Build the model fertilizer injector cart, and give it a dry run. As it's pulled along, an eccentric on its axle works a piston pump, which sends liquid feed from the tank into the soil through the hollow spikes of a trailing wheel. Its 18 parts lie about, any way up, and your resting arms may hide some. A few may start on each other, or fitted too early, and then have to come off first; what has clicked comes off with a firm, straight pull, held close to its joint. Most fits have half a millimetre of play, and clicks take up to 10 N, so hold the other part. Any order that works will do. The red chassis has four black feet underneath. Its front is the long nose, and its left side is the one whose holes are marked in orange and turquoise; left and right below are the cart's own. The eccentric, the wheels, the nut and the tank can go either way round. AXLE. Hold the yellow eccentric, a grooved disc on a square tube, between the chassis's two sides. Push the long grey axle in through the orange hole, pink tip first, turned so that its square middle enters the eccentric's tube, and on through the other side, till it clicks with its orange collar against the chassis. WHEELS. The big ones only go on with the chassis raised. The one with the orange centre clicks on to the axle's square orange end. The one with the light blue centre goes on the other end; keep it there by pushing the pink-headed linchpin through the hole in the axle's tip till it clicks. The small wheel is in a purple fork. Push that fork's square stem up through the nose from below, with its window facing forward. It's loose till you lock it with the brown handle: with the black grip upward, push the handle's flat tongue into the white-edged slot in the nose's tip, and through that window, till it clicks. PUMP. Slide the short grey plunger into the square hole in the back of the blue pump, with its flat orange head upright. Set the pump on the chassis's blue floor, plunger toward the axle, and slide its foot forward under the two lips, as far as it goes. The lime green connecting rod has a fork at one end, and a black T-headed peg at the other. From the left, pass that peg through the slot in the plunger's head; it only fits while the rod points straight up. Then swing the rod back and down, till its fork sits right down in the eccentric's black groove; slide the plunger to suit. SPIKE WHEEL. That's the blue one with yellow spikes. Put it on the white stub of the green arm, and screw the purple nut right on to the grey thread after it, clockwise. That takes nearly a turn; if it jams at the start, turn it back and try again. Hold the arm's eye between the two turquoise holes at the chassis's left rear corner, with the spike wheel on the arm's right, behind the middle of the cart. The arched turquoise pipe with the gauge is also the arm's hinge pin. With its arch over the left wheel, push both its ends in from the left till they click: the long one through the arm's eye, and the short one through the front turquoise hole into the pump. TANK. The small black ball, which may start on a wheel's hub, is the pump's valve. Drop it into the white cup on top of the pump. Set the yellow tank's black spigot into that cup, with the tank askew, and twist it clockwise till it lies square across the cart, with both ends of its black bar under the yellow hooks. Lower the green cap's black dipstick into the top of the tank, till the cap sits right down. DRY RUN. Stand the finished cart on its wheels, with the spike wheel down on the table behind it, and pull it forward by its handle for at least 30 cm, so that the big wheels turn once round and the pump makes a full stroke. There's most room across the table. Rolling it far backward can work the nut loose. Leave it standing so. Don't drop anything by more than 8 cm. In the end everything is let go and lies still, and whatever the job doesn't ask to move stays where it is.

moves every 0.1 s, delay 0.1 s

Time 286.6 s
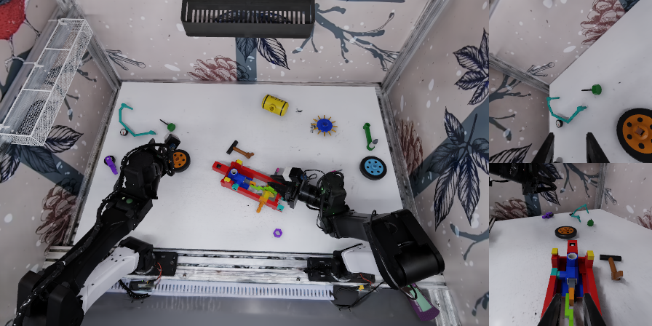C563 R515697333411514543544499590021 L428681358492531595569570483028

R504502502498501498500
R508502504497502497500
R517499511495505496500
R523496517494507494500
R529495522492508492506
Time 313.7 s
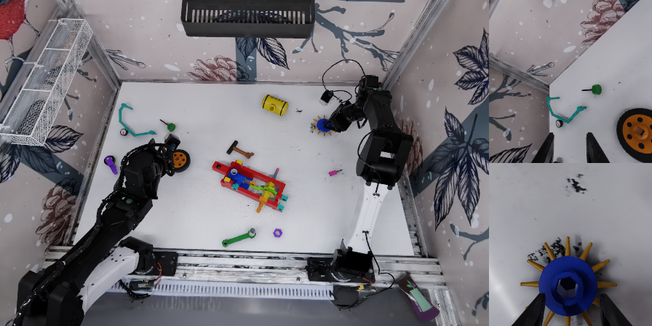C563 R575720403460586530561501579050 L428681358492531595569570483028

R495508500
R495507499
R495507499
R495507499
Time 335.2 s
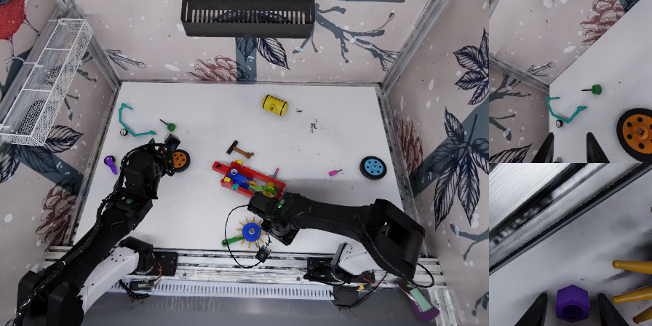C563 R522726299501600500419501558046 L428681358492531595569570483028

hold
hold
R500500500500500500460
R500500499500500500460
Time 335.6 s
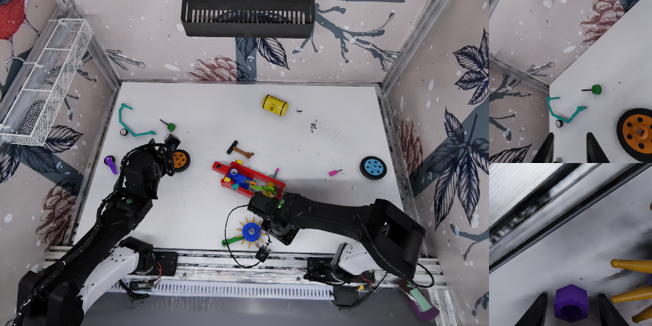C563 R522727299501600501419500558025 L428681358492531595569570483028

R500500499500500500475
R500500499500500500475
R500499500500500500475
hold
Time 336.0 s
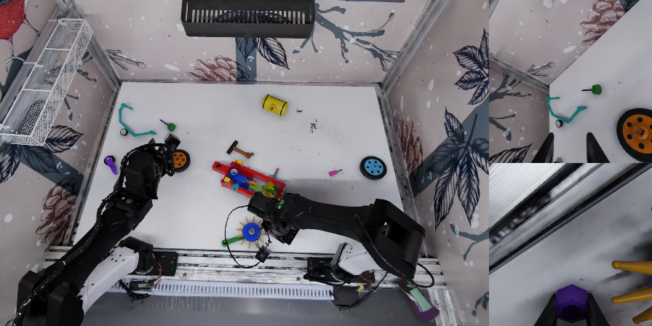C563 R522727299501600501419500558025 L428681358492531595569570483028

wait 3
R500493500 L504496499
R500487500 L507492498501501498500
R500473500 L515482495502503496500
R497459501500502501490 L521471493504505494500
R495445501501504502490 L530458489506507492495
R497439498500506501490 L534453487506508490495
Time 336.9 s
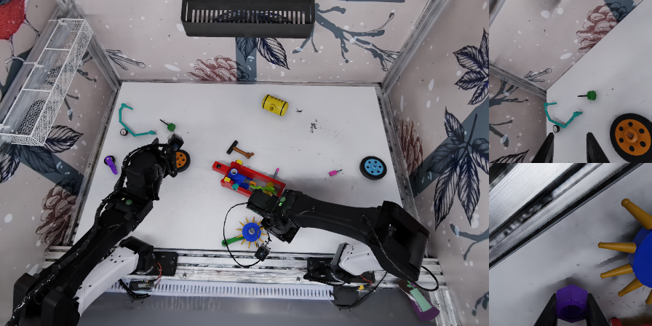C563 R520717300499600502419498559025 L434674356499529596571568480027

R499450495499509499490 L533457486505507491493
R499463494498512498490 L528463487503505491500
R499473494497515497490 L524468488502504492500
R500483496497512497490 L514479492501502495500
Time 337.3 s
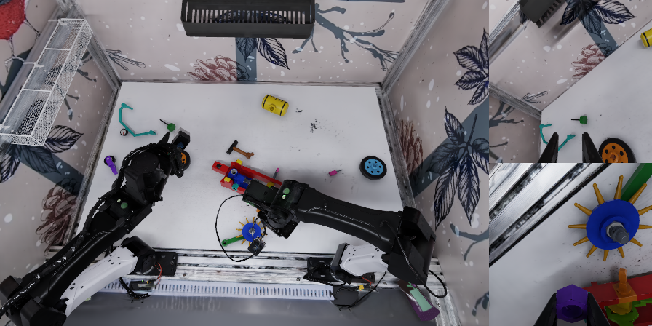C563 R517704299498600502425497566025 L446660351513522597575562476021

R496488497498513498490 L515478492502502495500
R493493497498515499490 L518476491502503495500
R487492497499517501490 L525468488503505493500
R488493499499514502490 L517474492503503494500
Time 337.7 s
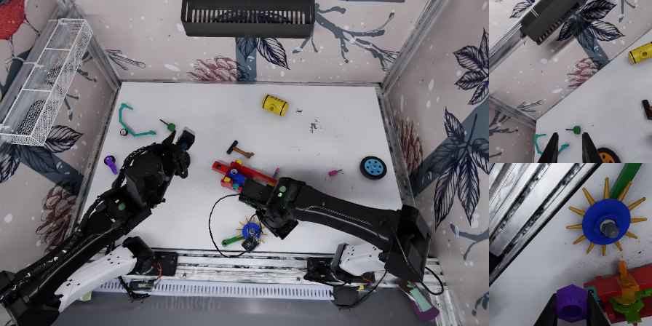C563 R515702299500600501434499575025 L454653348520519596576559473021

R487494499499515502490 L516476490502503495500
R486496500499516502490 L519477488502505496500
R483496499499518502490 L526470484503507494500
R486496500499514503490 L517476488502505495500
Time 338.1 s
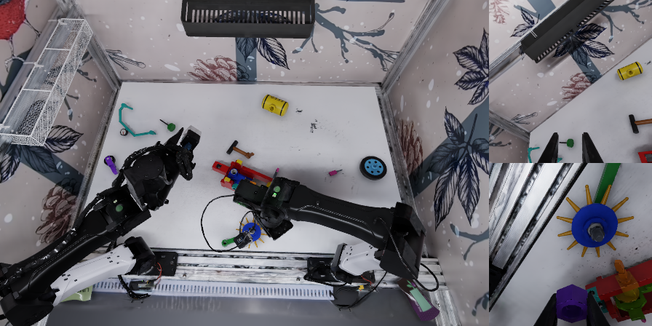C563 R512701298500600501446499584025 L461645344528514595577555469021

R484496500500514503490 L516479486502505496500
R482497500500516504490 L518480483502506497500
R478498500500518505490 L526476477502509497500
R482497502500514505490 L517480484502506497500
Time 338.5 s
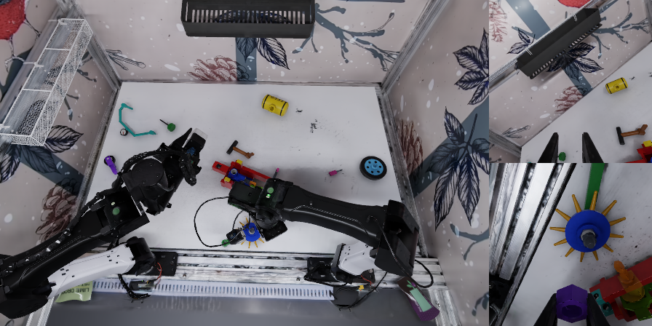C563 R509702298500600501458499591025 L468638337538510592576553463021

R481498502500514505490 L515482482502506498500
R479499502500515505490 L516485478501508499500
R475501501500517505490 L523481470502511498500
R479499502500513505490 L515483479502508499500
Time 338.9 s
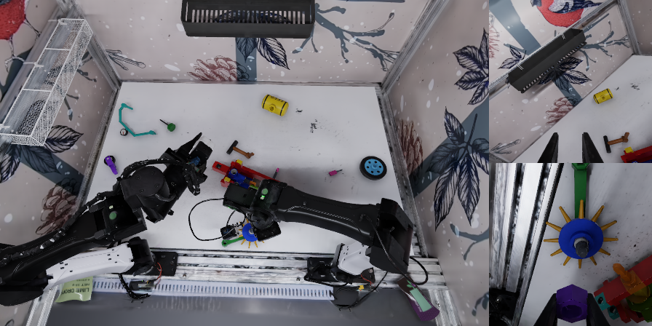C563 R506703298500600501471499596025 L475633330549507587573551455021

R482504503501510505490 L514487478502507500500
R485509503501507505490 L515489475502508501500
R486516503500505505490 L521487466502512502500
R490515502500504503490 L513489476502508502500
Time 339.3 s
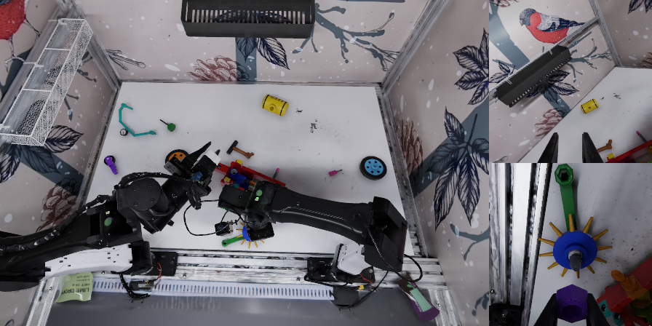C563 R503706298497600502479497598025 L481629320559505580568551447021

R492509502500502503490 L511490477502507503493
R491502502500501503490 L513493473502509503493
R493501501500501503490 L518492464502512504500
R494501501 L513494474502509503500
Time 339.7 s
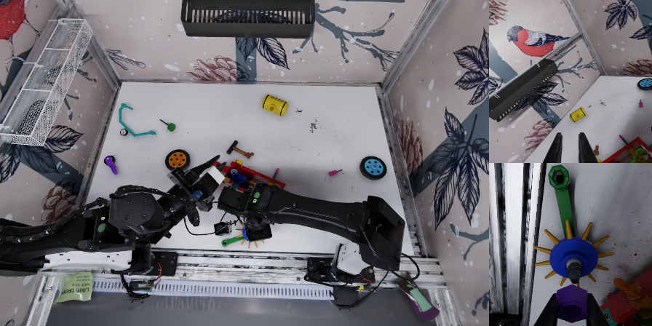C563 R502708298497600502481497598025 L485626310569503572561551440015

R494501501 L513496475502508504500
R496501500 L514497472503509505500
R497501500 L518496463503512505500
L513496474502508505500
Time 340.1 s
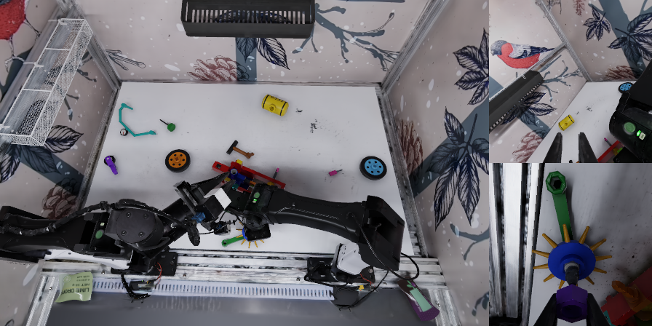C563 R501708299495600502481497598025 L491624300578504563551554433015

L511502476502507507500
L512507473502508509500
L515512466502510510500
L513520467501509513500
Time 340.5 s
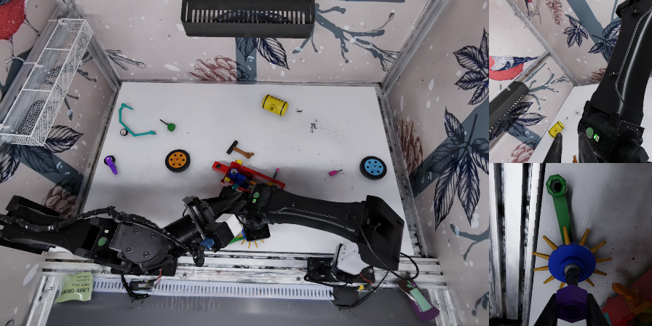C563 R501708298495600502481497598025 L496626289584509554539558429015

L510528471501506516500
L506529477500504516500
L502536483500501517500
L498540489499499518500
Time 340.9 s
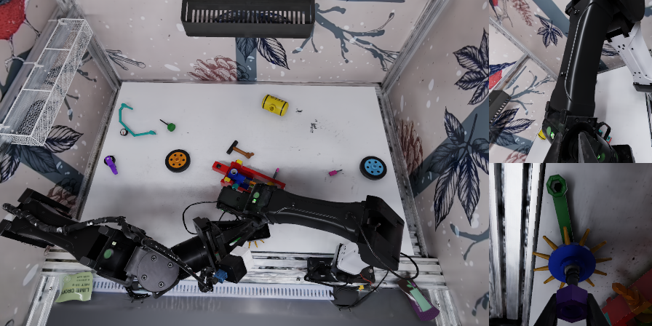C563 R501708298495600502481497598025 L499635280586521547524564427015

L496539492499498517500
L494541495499496518495
L492543498499495518495
L491540500500494517500
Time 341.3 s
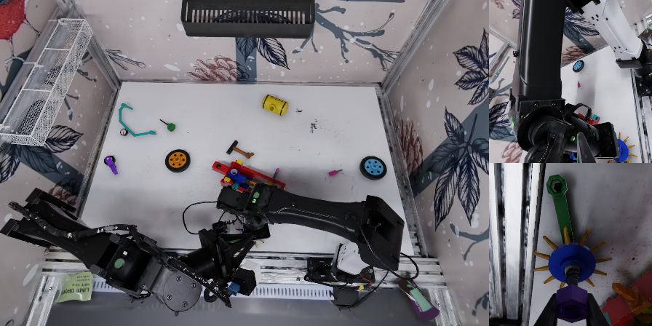C563 R501708298495600502481497598025 L499648277580536547512567427010

L490542501500494517500
L489544501500493518500
L489542501501494517500
L489546501501494519500
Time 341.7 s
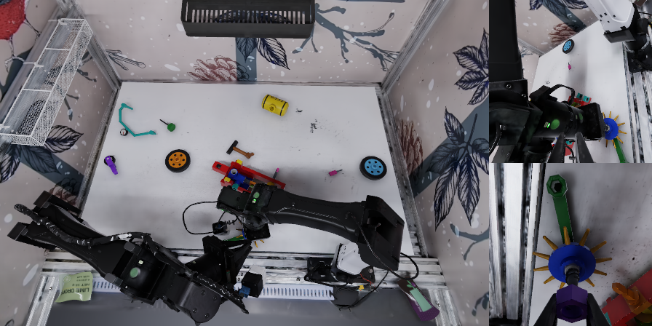C563 R501708298495600502481497598025 L498660277571549551505569428010

L488548501501494520500
L487547501501494519500
L486550501500495520500
L485551501500495521500
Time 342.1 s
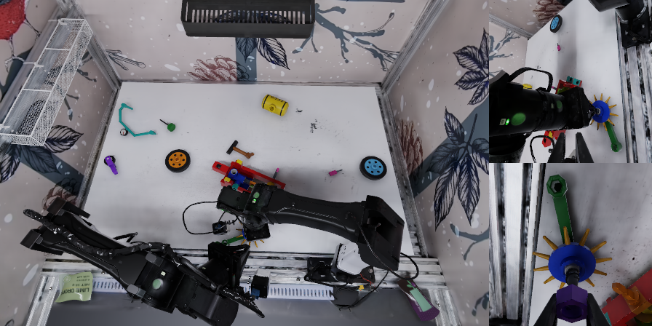C563 R501708298495600502481497598025 L496672277559559555497569428010

L486548501500495520500
L485549501501494521491
L484550501501494521491
L483547502501494520500
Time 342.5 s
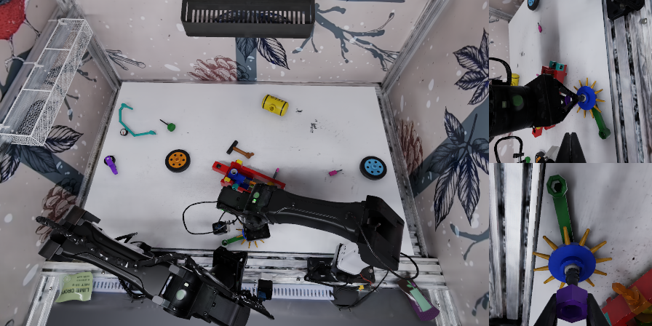C563 R501708298495600502481497598025 L495686275546568557488568428000

L480547506502492520500
L477546510504489520500
L478537511505489517500
L474534515508485515500
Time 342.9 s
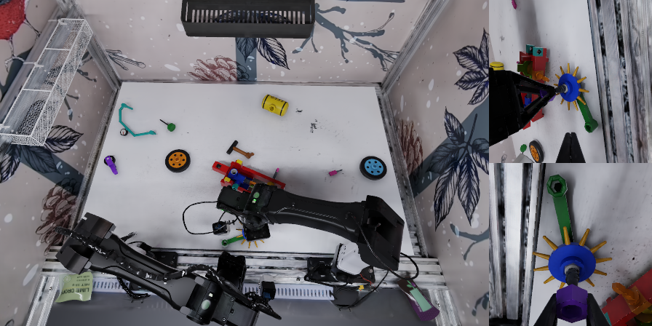C563 R501708298495600502481497598025 L493699275530574561482567428000

L470530519510482513500
L467528524513479512500
L465523528516477511500
L470511524514483508500
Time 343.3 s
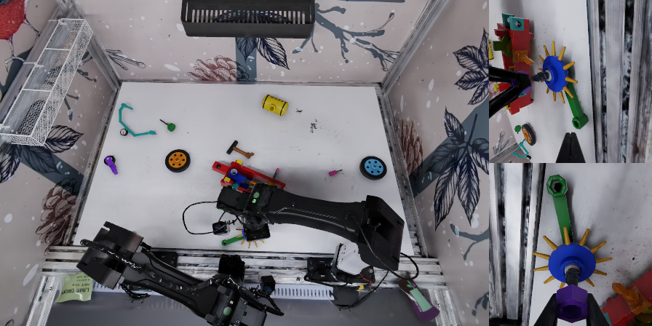C563 R501708298495600502481497598025 L488710279512572569489570429000

L472506523515485507500
L473503522515486507500
L473505522516486509500
L476502519513490509500
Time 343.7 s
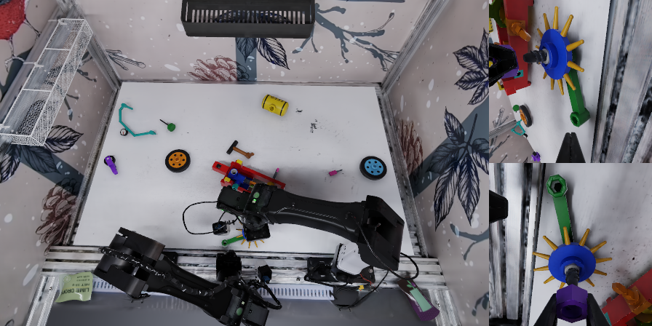C563 R501708298495600502481497598025 L484714283500566575499575434000

L482499517511493507500
L486497516510495505500
L487500516510496506500
L487501515510497507500
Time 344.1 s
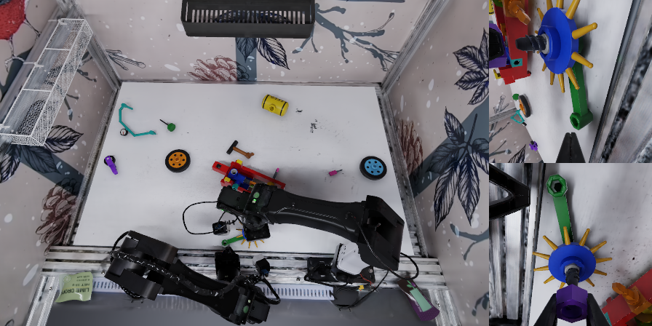C563 R501708298495600502481497598025 L482716285495563577504578437000

L488502514509497507500
L488502514509497507500
L489501513508498507500
L489498511508499506500
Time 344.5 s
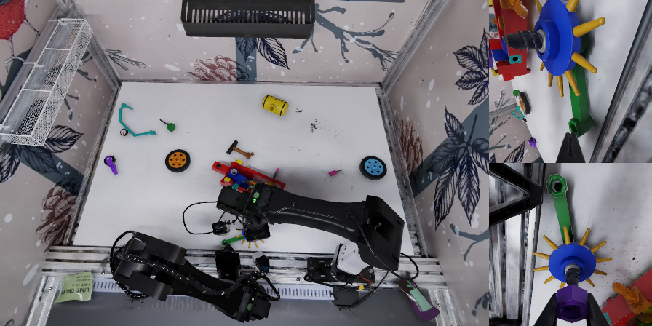C563 R501708298495600502481497598025 L482718287492561579506579439000

L490496509507500506500
L489495509507501507500
L489495509507501507500
L489495508506501508500
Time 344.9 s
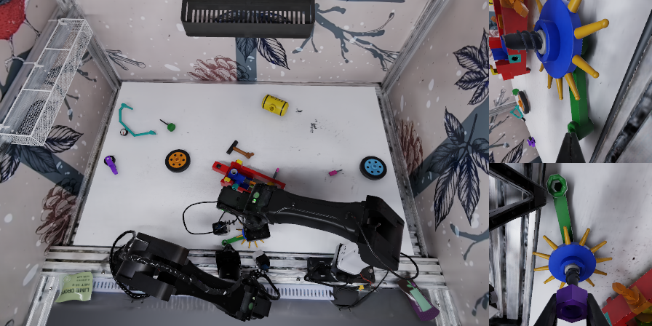C563 R501708298495600502481497598025 L482719288492560580507580440000

L489495507506501508500
L491495506504500506500
L493496504503500505500
L496497502
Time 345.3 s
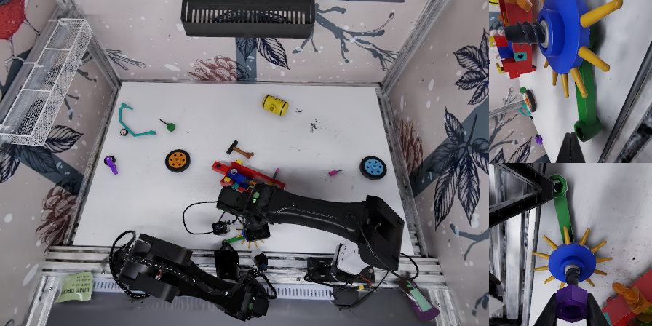C563 R501708298495600502481497598025 L480718289490556583503583444000

L498499501
hold
hold
hold
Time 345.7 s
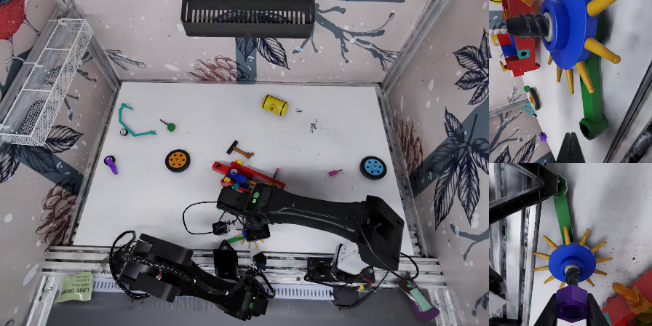C563 R501708298495600502481497598025 L479717290489554583501584445000

hold
L501504499498500500500
L501507499496499500500
L501510498495499500500
L501512497494499499500
L501512495495499500500
L500513495495499499500
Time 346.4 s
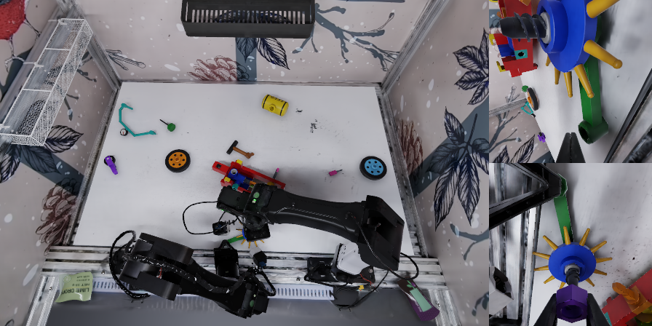C563 R501708298495600502481497598025 L479719290488556582502583444000

L501514494494499499500
L501511494495499499500
L501509495495499499500
L501507496496500499500
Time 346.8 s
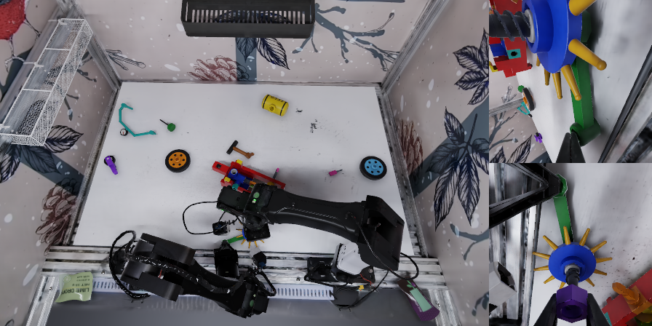C563 R501708298495600502481497598025 L479720290487557581502582443000

L501506496496500499500
L501506496497500499500
L501505496497500499500
L501505496497500499500
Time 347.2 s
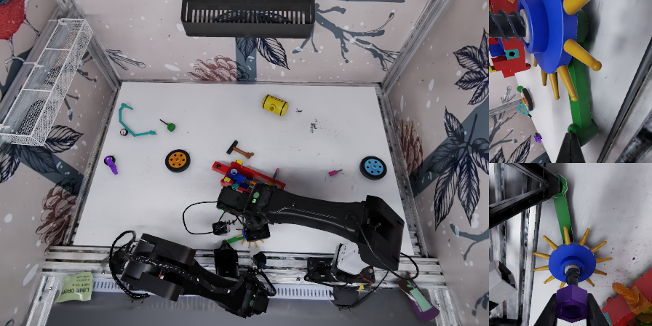C563 R501708298495600502481497598025 L479721290488557581502582442000

L501505496497500499500
L501505497497499499500
L501505497497499499500
L501504497498499498500
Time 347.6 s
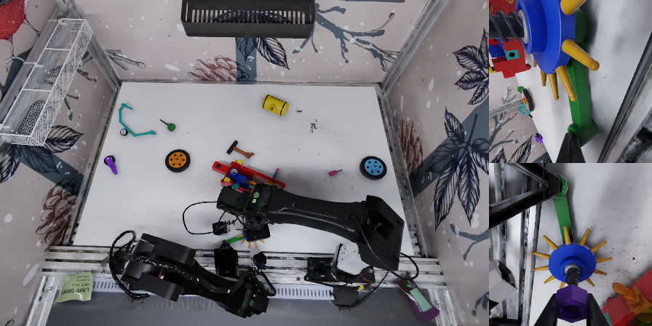C563 R501708298495600502481497598025 L479721290488557581501582442000

L501504497498499498500
L501504497498499498500
L501504497498499498500
L501504498498499498500
L501504498498499498500
L501504498498499498500
L501504497498499498500
R500502500 L501504497498499498500
R500503501498500500490 L501504498498499498500
R500505501 L501504498498499498500
R500507501497500501490 L501504498498499498500
R500506500497499501490 L501504497498499499500
R499506499 L501504497
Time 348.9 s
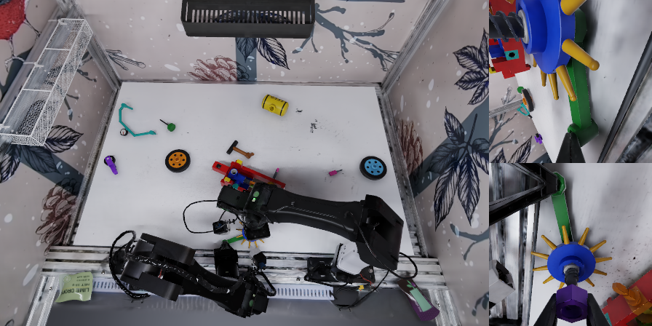C563 R501709299495600501482498598026 L479721290488558581501582442000

R499507498 L501504498
R499509498 L501504498498499499500
R499510498 L501504498498499499500
R499511498 L501504497
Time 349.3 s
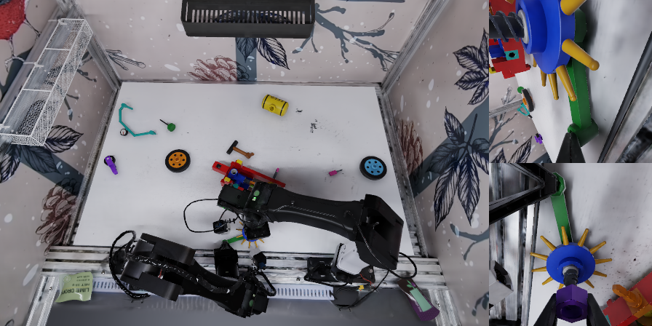C563 R501710299495600500482499598026 L479721290488558581501582442000

R499511498 L501504497498499498500
R499512498 L501504497498499498500
R498512498 L501504498498499498500
R498512499 L501504498498498498500
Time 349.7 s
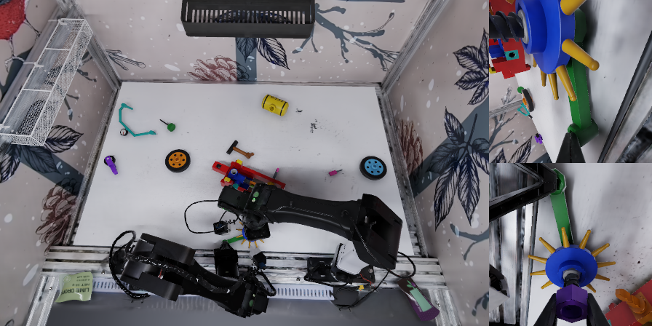C563 R501712299495600500482499598026 L479721290488558581501582442000

R498509499 L501504498498498498500
R498507498 L501504497
R499505498 L501504497
R499505498 L501504497
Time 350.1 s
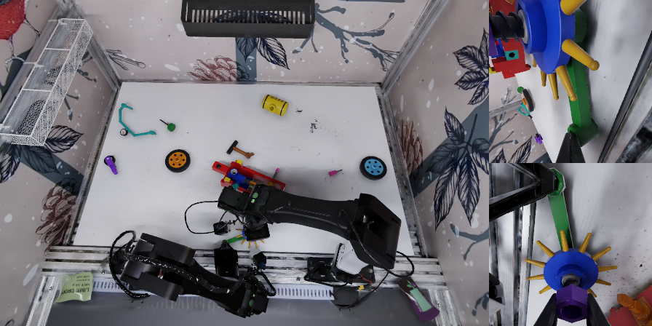C563 R501713299495600500482499598026 L479721290488558581501582442000

R500505498 L501504497
R500505498 L501504497
R499504498 L501504497
R499503499 L501504497
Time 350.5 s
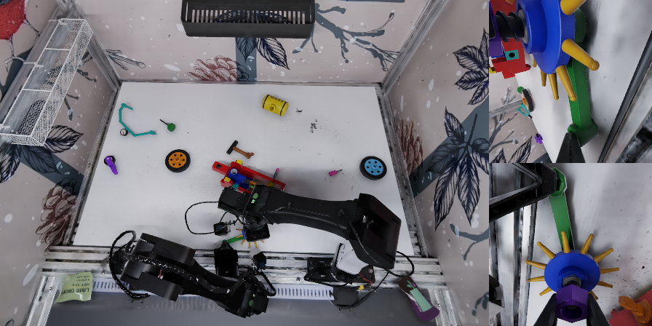C563 R501714299495600499481500598026 L479721290488558581501582442000

L501504497
L501504498
L501504498498499498500
L501504497
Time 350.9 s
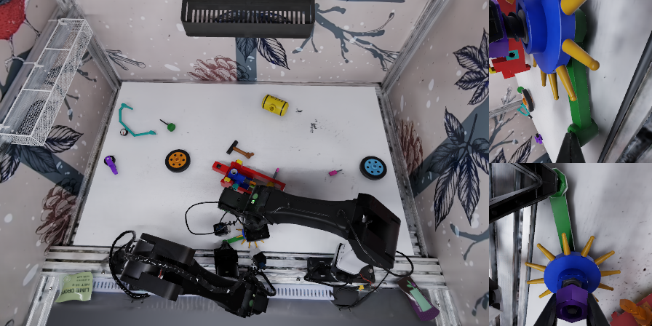C563 R501714299494600499481500598026 L479721290488558581501582442000

L501504497
R500500500501500501506 L501504497
R501501499503500502500 L501504498
R501501499503505502500 L501504498
R501501500502510501500 L501504498498498499500
R501501501500520500500 L501504497
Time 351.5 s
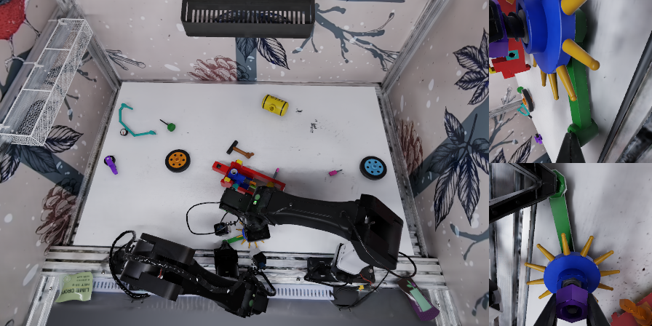C563 R501714299492600500484499599026 L479721290488558581501582442000

R501501501500528500500 L501504497
R501502501499538500500 L501504497
R501502501498546500500 L501504497
R501502501498551500500 L501504497
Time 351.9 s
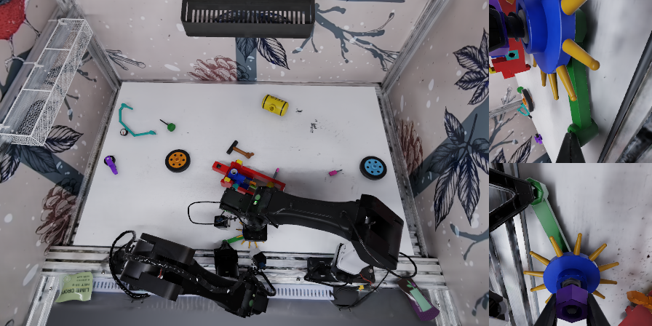C563 R501714299492600500514501599026 L479721290488558581501582442000

R501502500497555500500 L501504497
R501502501497556500500 L501504497
R501502501497557500500 L501504497
R501502501497557500500 L501504497
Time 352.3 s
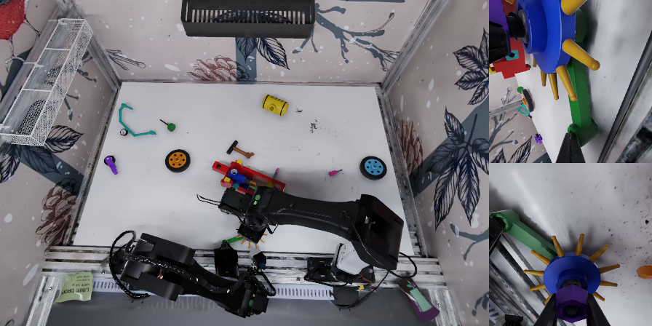C563 R501714298492600500560505580026 L479721290488558581501582442000

R501502501497558500500 L501504497
R501502501497558499500 L501504497
R501501501497558499500 L501504497
R501502502497558499500 L501504497
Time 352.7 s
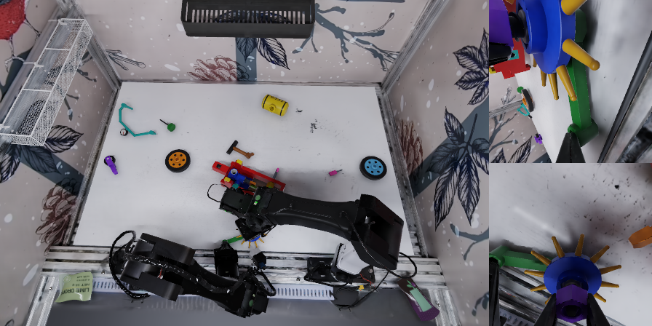C563 R501715298492600500593508537026 L479721290488558581501582442000

R501501502498558499500 L501504497
R501501502498558499500 L501504497
R501501502498558500500 L501504497
R502501501497557500500 L501504497
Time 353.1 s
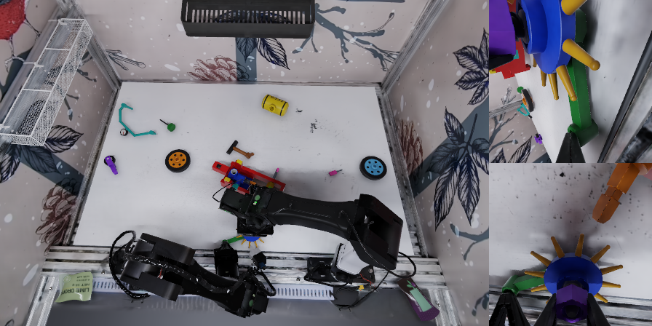C563 R500715298492600500598508484026 L479721290488558581501582442000

R502501501497557500500 L501504497
R502501501498553499500 L501504497
R502501501498549499500 L501504497
R502501501499535499500 L501504497
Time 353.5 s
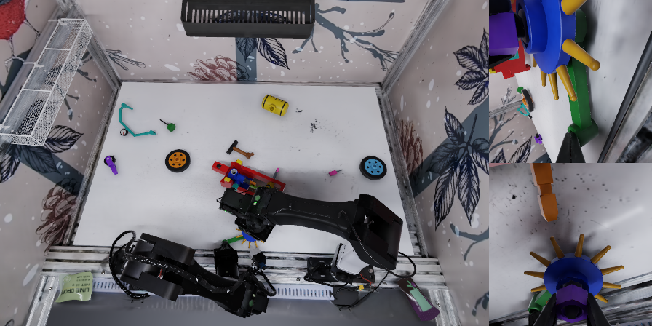C563 R500715298491600500578507438026 L479721290488558581501582442000

R502500501500522499500 L501504497
R502500501501512499500 L501504497
R502500501502506499500 L501504497
R502500501502504498500 L501504497
